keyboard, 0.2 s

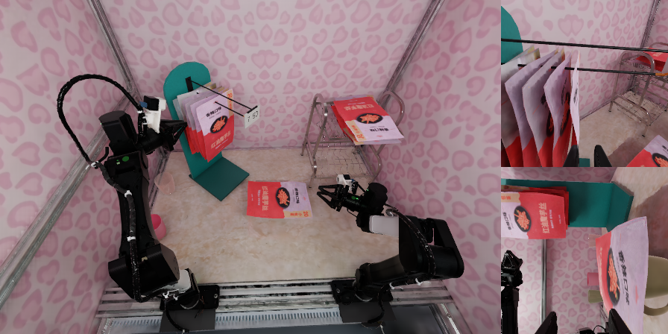R 280 688 474, -88 6 47, 8 100 2, 37. L -215 403 530, 63 9 77, 78 -7 -63, 13. Camera 870, 0 75 66, 100 0 0

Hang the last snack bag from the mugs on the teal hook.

R> d2 f6 x1 L> s1
